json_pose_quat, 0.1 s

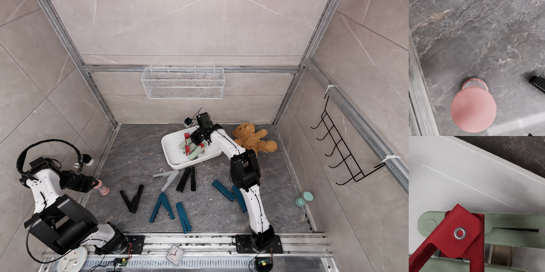R 517 0 122, 44 49 -75, 76 -64 2, 9. L 229 469 151, 40 -12 -91, -27 -96 0, 67. Camera -114 -56 884, 65 -1 -76, -1 -100 1
{"right": {"position": [0.517, 0.000, 0.122], "rotation": [0.138, -0.847, -0.398, -0.323], "gripper": 0.009}, "left": {"position": [0.229, 0.469, 0.151], "rotation": [0.031, 0.968, -0.133, 0.209], "gripper": 0.067}}

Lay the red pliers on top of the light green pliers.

{"right": {"position": [0.534, -0.003, 0.096], "rotation": [0.141, -0.856, -0.398, -0.300], "gripper": 0.000}, "left": {"position": [0.230, 0.469, 0.151]}}
